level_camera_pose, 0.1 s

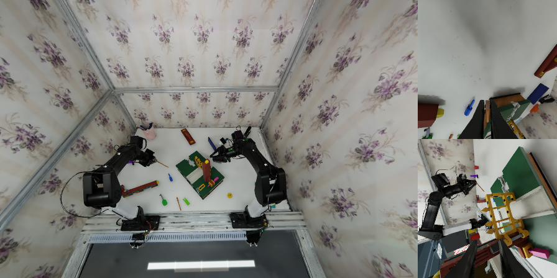R 27 676 429, -89 46 -3, 46 89 2, 30. L -365 783 473, 28 91 32, 45 -42 79, 7. Camera 883, 0 76 65, 100 0 0
R507669357411546497546589502030 L409696368528591532545458579007

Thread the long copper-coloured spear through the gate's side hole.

R506670357411545496545589500030 L416690373535584540561446559000
